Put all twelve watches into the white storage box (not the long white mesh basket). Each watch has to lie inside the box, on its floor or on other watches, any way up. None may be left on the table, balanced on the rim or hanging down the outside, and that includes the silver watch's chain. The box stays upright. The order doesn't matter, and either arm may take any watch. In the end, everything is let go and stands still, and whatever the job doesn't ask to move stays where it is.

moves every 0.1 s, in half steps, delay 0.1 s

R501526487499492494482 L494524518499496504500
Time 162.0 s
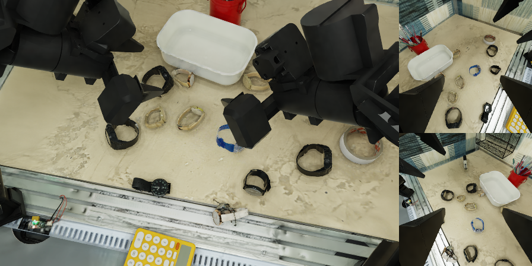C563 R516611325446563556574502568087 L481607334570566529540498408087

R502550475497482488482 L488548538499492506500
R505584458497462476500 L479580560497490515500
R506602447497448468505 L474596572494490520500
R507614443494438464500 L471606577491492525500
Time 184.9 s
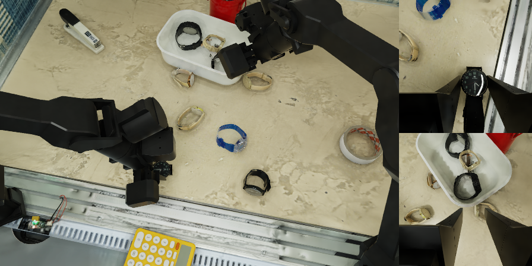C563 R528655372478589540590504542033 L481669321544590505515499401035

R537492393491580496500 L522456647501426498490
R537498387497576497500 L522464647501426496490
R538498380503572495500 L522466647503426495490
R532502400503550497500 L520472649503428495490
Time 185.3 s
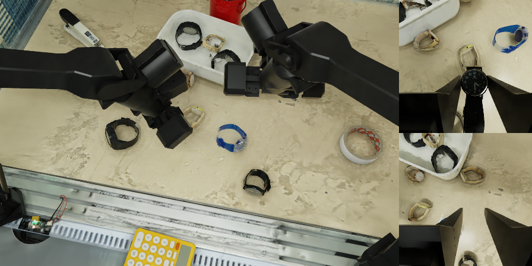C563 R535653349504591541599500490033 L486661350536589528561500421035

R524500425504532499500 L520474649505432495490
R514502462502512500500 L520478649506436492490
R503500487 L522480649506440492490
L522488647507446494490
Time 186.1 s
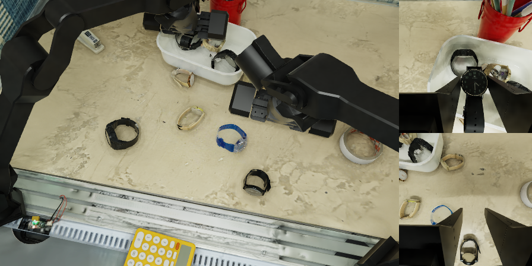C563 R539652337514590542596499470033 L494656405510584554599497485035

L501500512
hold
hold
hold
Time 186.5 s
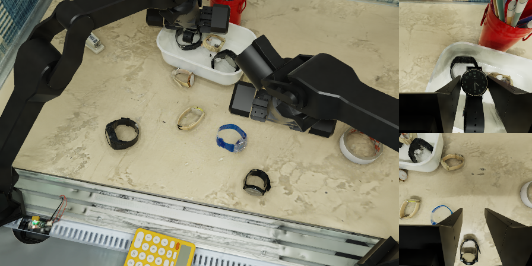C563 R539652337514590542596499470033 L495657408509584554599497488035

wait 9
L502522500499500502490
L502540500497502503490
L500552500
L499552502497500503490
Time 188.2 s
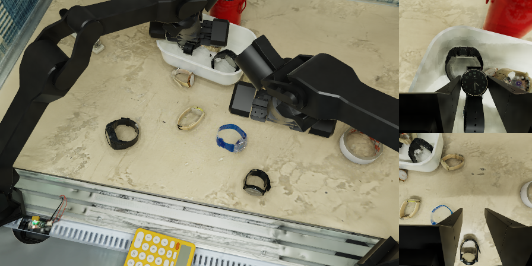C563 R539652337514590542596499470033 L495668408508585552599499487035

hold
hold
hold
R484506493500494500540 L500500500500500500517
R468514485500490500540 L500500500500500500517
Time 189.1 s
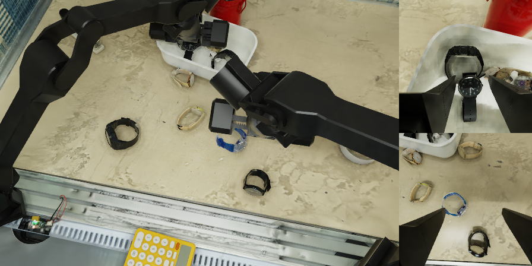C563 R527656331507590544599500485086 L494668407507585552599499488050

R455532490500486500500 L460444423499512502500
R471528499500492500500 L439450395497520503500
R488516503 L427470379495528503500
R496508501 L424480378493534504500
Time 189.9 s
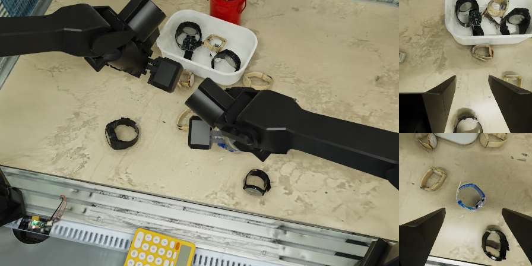C563 R518662330503590544600500493086 L469654367522588542589500454050

L422520378495540503500
L425524380496538501500
L444524408498528500500
L459524431498520500500
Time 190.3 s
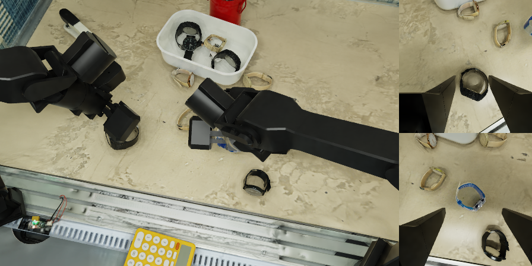C563 R518662330503590544600500493086 L454657344531590532574498432050

L480514466500510500500
L493506489
hold
hold
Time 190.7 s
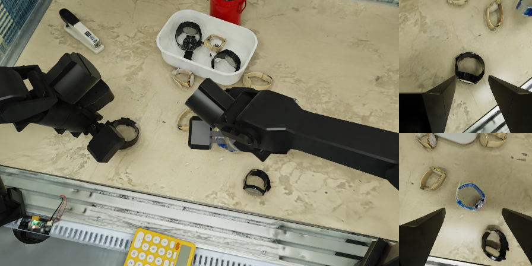C563 R518662330503590544600500493086 L451659337533590529569498428050

hold
R503520514500476498500
R502540526500452498500
R498560537502456500500
R493570539502472501500
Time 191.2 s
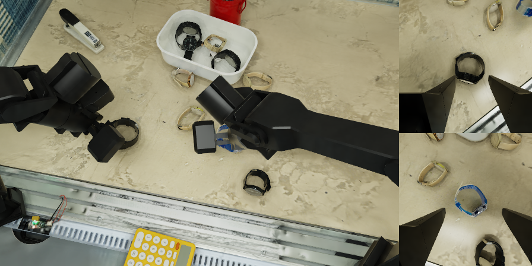C563 R519668333495590544599499513086 L451659337533590529569498428050

R493560532502490501500
R495544522
R496520509
R499506504
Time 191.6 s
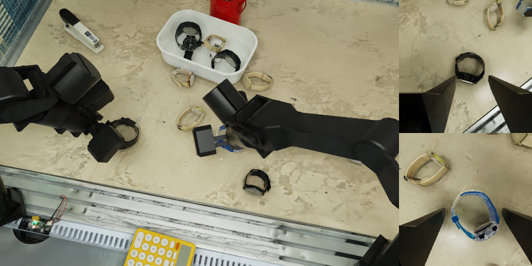C563 R518679338491590544598500521086 L451659337533590529569498428050

hold
hold
R499498502500502500460
R500498500500502500460
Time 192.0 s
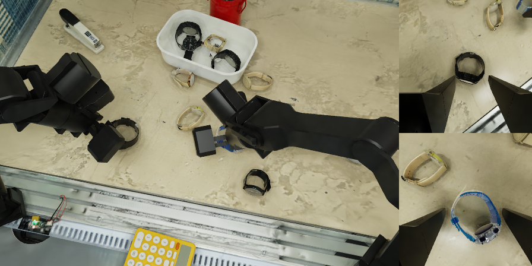C563 R518679338491590544598500521078 L451659337533590529569498428050

R500498500500502500460
R502498500500500500460
R498466519502502500460
R495438532502502500460
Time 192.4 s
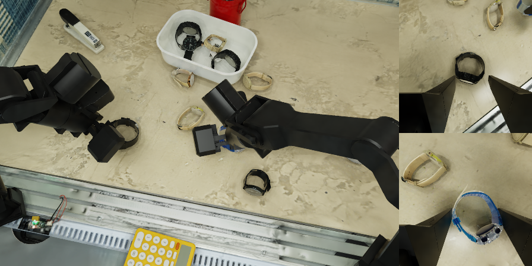C563 R518678339491590544598500520064 L451659337533590529569498428050

R491416574508498506490
R488412608512492509490
R485420631519486510490
R482432634523480511490
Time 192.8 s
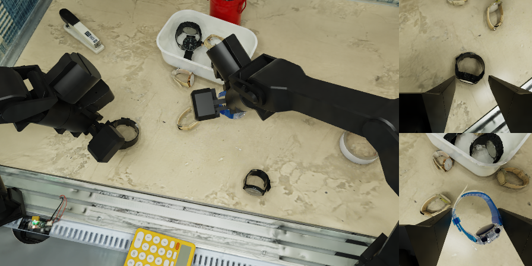C563 R516663356486586549597503523064 L451659337533590529569498428050

R483446639527478510490
R482452644528478508490
R482468642528480506490
R481480640526482504490
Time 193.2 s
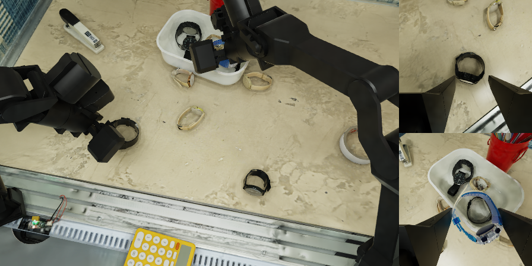C563 R512654384473575560593503537064 L451659337533590529569498428050

R487498610519488502490
R490510580513492501490
R492510537
R496502511
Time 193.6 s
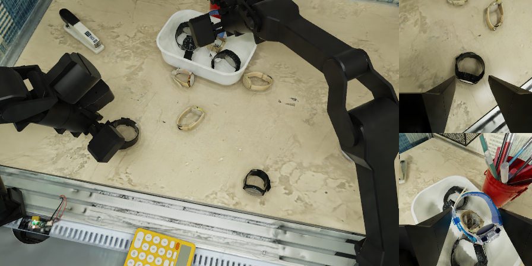C563 R510654404467568566589500545064 L451659337533590529569498428050

hold
hold
hold
hold
hold
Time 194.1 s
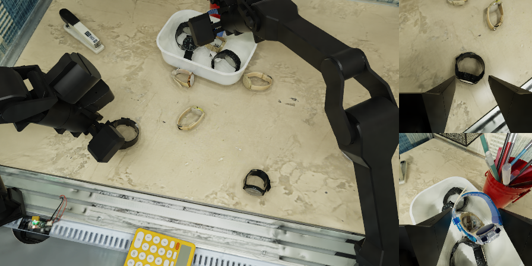C563 R510655405466567566589500545064 L451659337533590529569498428050

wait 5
R500516500 L507518504498502500537
R500530500 L513538511498502500537
R500544500498500499490 L518554516500502500522
R500548500 L521558520
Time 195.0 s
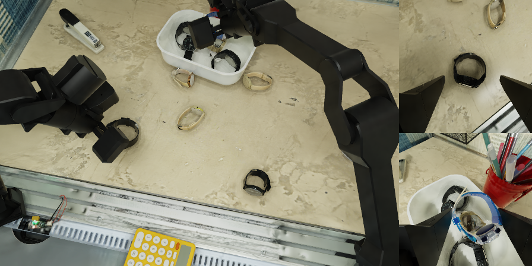C563 R510658405466567566589500545064 L452664339533590528568498427087

R500542498 L519552518
R500538500 L516544517
R500528500 L511532510
R500524500 L508524506
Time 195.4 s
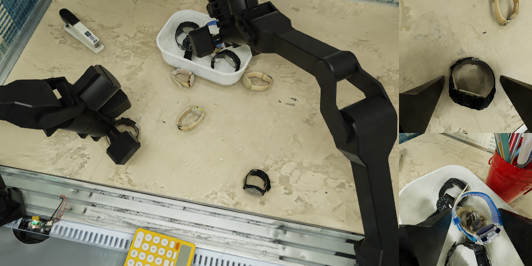C563 R510664405467567566589500545064 L456673342533590529568498427086

R500518498 L503512503
R498508499 L502504501
hold
hold
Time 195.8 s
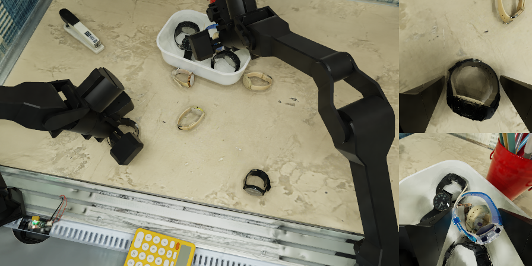C563 R510667405467568566589500545064 L457676343533590529568498427086

hold
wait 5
R500500500500500500519 L500500500500500500460
R500500498500500500519 L500498500500500500460
R502500500500500500518 L500498500500500500460
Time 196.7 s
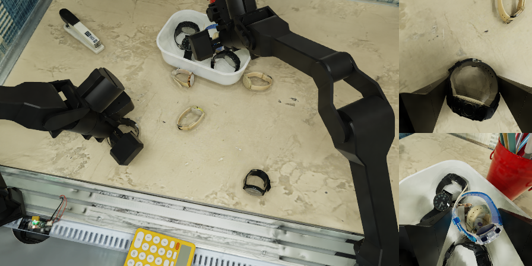C563 R510667405467568566589500545073 L457676343533590529568498427068

R502500500 L500498500500500500460
R508480480 L502482508500498500460
R511458460 L505464513500498500460
R518456420492506500500 L518446535501496498490
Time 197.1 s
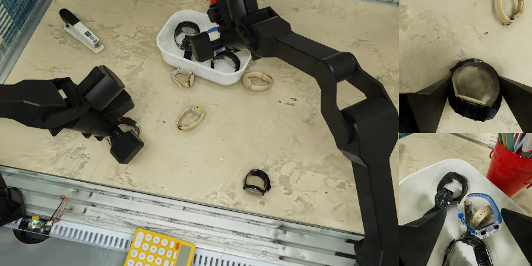C563 R511665402467568565589500545083 L457674343533590529569498427065

R524460392486512501500 L529440555503494495490
R528478372480520503500 L538442573504494493490
R527488368478526503500 L539450579506496492490
R528496366476530502500 L543456587508496490490
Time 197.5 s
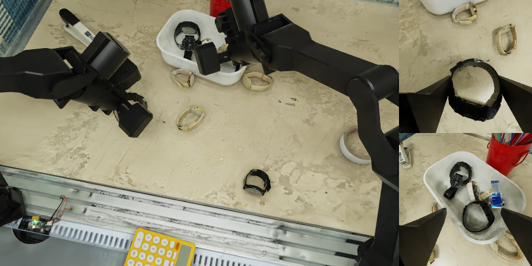C563 R515657381472574561593505537083 L463663355535588532571497430065

R526500367473532500500 L545462586510498489490
R526504367475534500500 L545466586510500489490
R524508367477534499500 L545468588512502489490
R526512367481534496500 L548474590512502491490
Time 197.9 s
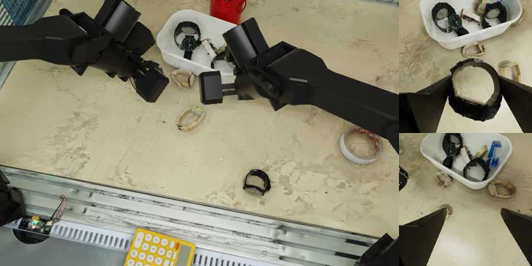C563 R520656354485583553599509514083 L472656372541583538572496431065

R526514367484532493500 L548474592512502491490
R526516365488526493500 L548478592510502491490
R524520367490520492500 L548482592510502491490
R525524371492512492500 L542488585508500492490
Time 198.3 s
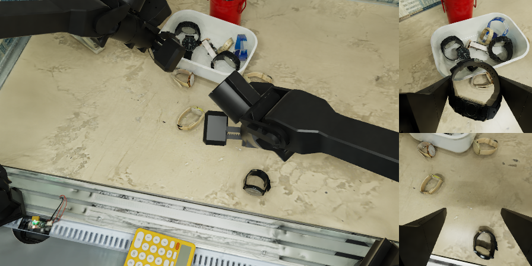C563 R524658327500589546600504493083 L482652390547577543571497429065

R525526377494506493500 L538492575507500494490
R519524405497500495500 L528498557
R515520433 L522500540504500499490
R507510470 L510500518
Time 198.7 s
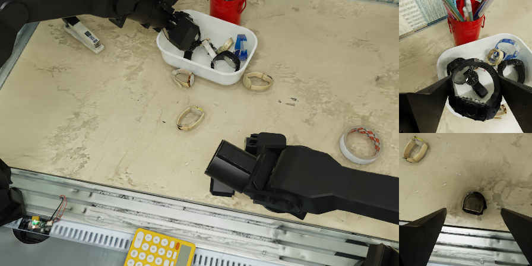C563 R529663305505590544599500489083 L489652404549574546571497429065

R504502491 L503500505
hold
hold
hold
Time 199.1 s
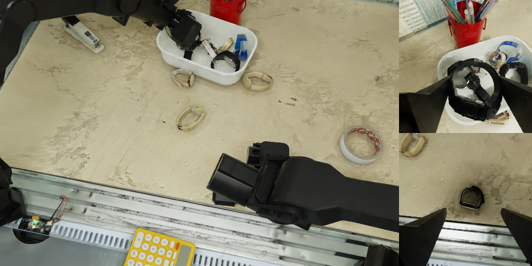C563 R529663303505590544599500489083 L490652405549574546571497429065

hold
R501526512500498498500 L498516500
R502554526 L498534500
R506570534500502498500 L498544500500500498490
R505570532500506500500 L500544500
R504554526500508500500 L500534502
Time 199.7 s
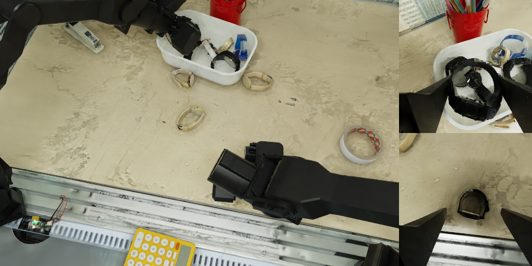C563 R530673308506590544599499489083 L490658405550573546570497429065

R502540518500506500500 L500524500
R502520508 L500512500
R502508501 L500504500
hold
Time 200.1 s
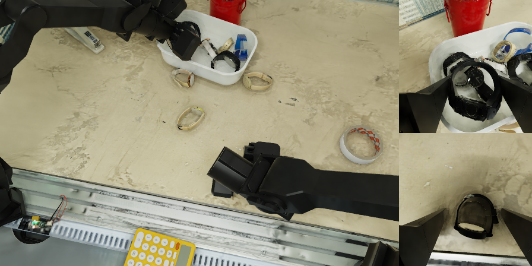C563 R530680311507590544599499485083 L490662405550573546570497429065

hold
hold
R500500500500500500460 L500498500500500500522
R500500500500500500460 L500500500500500500522
R501500498500500500460 L500498500502500500521
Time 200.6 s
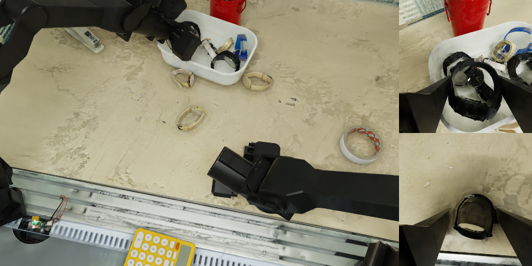C563 R530680311507590544599499485061 L490662405550573546570497429075

R500498500500500500460
R498472517500504500460 L494486493
R498448533500506500460 L491472486
R495432577499498504490 L479458464496498501500
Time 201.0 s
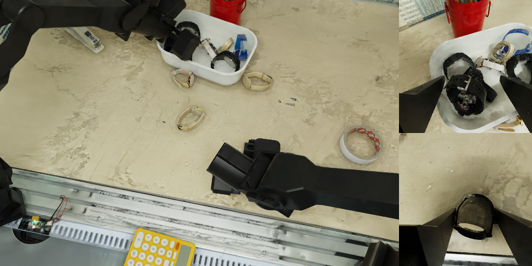C563 R530677313508590544599499484054 L489660405550573547570497429086

R496434608497488505490 L469456446495496503500
R491440629498472509490 L462468425489490507500
R489448630500462510490 L460482415483484508500
R491456636506454509490 L458498409480480511500
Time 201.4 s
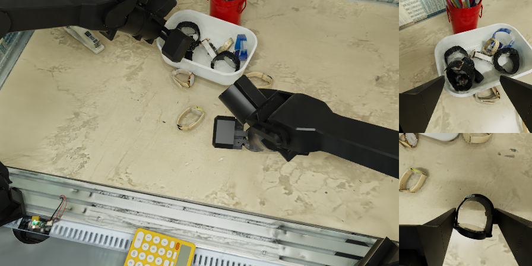C563 R529665334499591542600503495054 L483652393546577545574496432086

R487458637511446510490 L457504411480478513500
R489464638516442509490 L459512411483478514500
R489466638521440510490 L460516409483480514500
R487470637524440507490 L466518417487484513500
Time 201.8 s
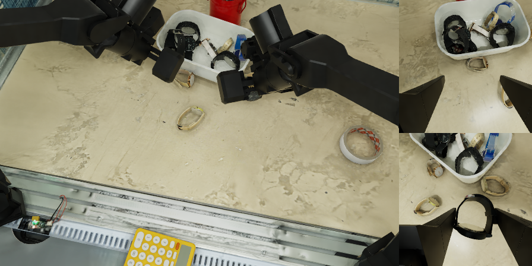C563 R527658361477587543594509532054 L475652375532586541583495445086

R489474638528444504490 L469516427490488511500
R488478634528450504490 L477510446496494507500
R490484632526458504490 L483506461
R491490603519472502490 L492502481
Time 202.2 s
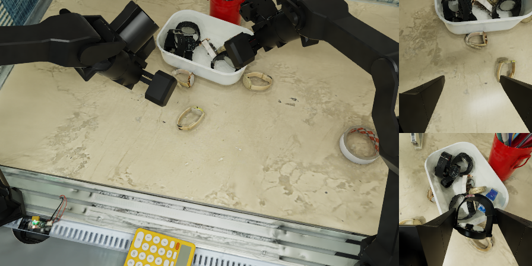C563 R525655389456578545576505565054 L469654361523590538587498450086

R492496574513484501490 L497502495
R496500536506492501490
R499498513
hold
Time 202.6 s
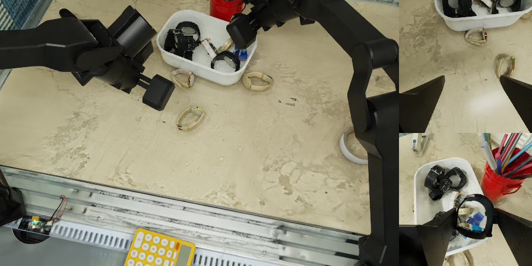C563 R524655402450574545568501573054 L469654360523590538587498450086

hold
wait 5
R498524500
R499546502500502500490
R500550500
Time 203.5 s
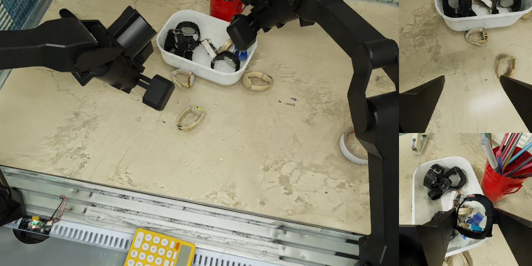C563 R524657402450574546568500574054 L468654360523590538587499450086

R500540500
R500524500
R501518498
R501518496
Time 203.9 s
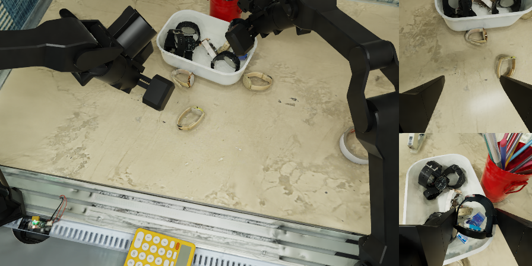C563 R524660403450572548568499573053 L468654360523590538587498450086

R501518496
R501518496
R501518496
R501516496
R501516496
R501518496
R501518496
R501518496
R501518496
R501518496
R501518496496500499526 L513504511
R501518496496500499526 L526508523
R501518496495500497524 L544512541498498500500
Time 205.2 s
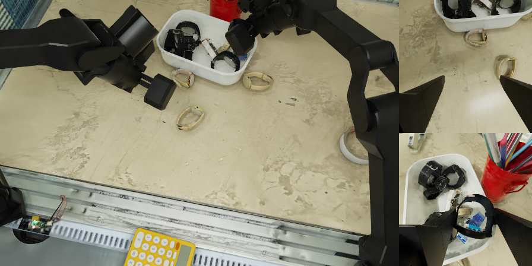C563 R524661403450572547568499573064 L470655361523590538587498450086

R500506498 L560512554
R510472489 L558516556
R524454480500504500500 L549524550500498500500
R553456453496494491500 L535524535
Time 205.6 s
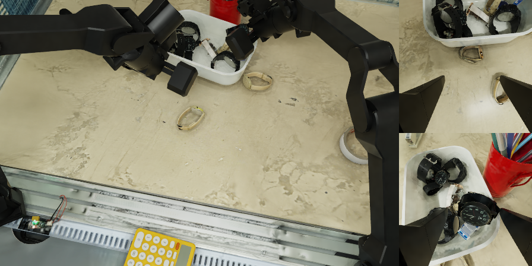C563 R524663401451574546568500573079 L479657370523590538587498451086

R572462430492482481500 L522520526
R582488421487470472500 L511512512
R579508424485462471500 L503504505
R575524425484460475500
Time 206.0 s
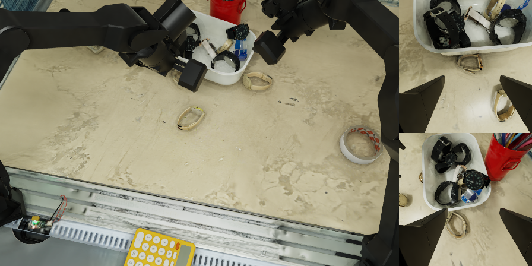C563 R540655388455583534558497582079 L485662375522590538588498452086

R575528425483462479500
R560522441487476489500
R547514454492484494500
R524508478497494497500
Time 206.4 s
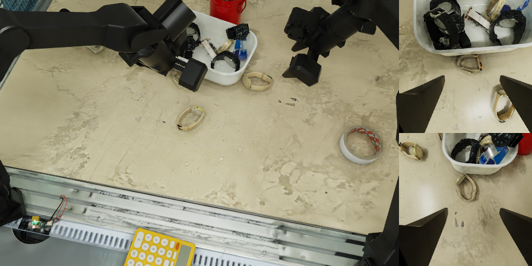C563 R553659374459590516538500593079 L485662375522590538588498452086

R507502494
hold
hold
hold
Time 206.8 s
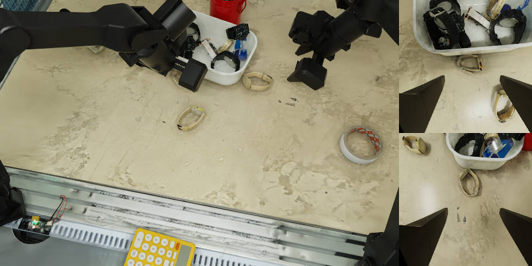C563 R555659373460590515536501593079 L485662375522590538588498452086

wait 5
L505526513500506500500
L514552525500514500500
L516570533500510500500
L518572533
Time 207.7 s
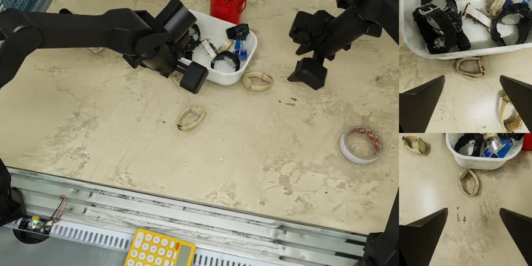C563 R555659373460590515536501593079 L486668379525590536585498447086

L516554523
L512538516
L504516509
L501506504
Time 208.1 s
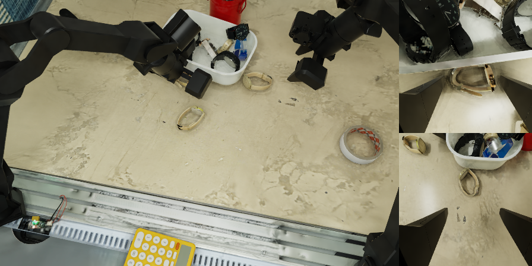C563 R555659373460590515536501593079 L489678383525590536585498447086

hold
hold
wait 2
L500500500500498500460
L500500500500498500460
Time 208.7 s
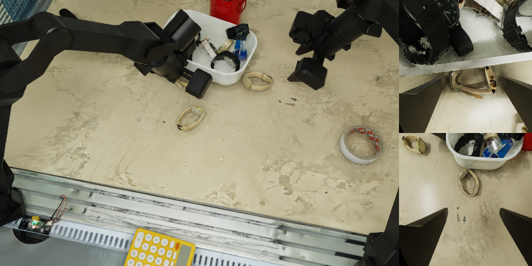C563 R555659373460590515536501593079 L489679383525590536585498447078

L500500500500500500460
L500500500500500500460
L494472491500500500460
L487448480500502500460
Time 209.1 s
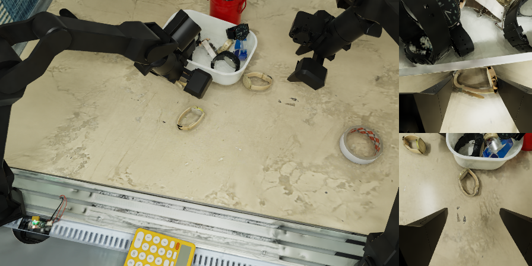C563 R555659373460590515536501593079 L489678383525590536585498447058

L486410475500498500490
L488388474500492500490
L511392495500490500490
L531412517502488500490
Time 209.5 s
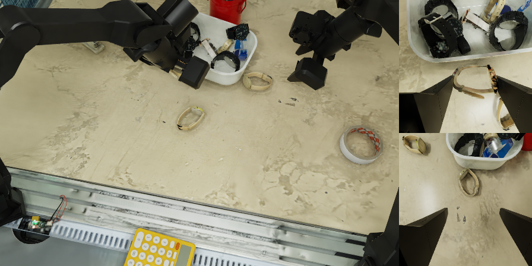C563 R555659373460590515536501593079 L487661379523590536586498449058

L556454547502488500490
L573486565500486500490
L565510557500490500490
L546514541
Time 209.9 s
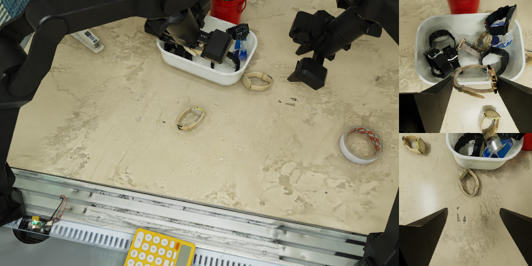C563 R555659373460590515536501593079 L498653388520590539590499457058

L523510519
L508502506
hold
hold
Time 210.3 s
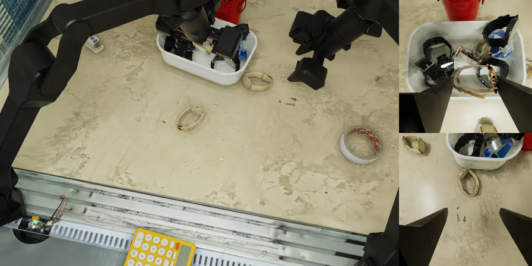C563 R555659373460590515536501593079 L503655391519590539591499458058

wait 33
L500520498
L501538496
L501546496
L501544496500500498490
